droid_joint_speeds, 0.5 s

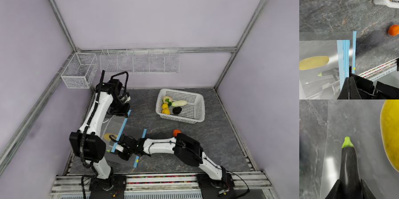R joints 72 135 97 -12 -6 2, 165 262 24, 10 65 -76, 96 -27 -10, 34. L joints -10 99 105 -92 16 4, 303 205 238, 2 -29 -96, -26 -93 27, 3. Camera -116 78 886, 64 -2 -77, -2 -100 0

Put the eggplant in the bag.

[0.00, 0.00, 0.00, 0.00, 0.00, 0.00, 0.67, 0.00, 0.00, 0.00, 0.00, 0.00, 0.00, 1.00]
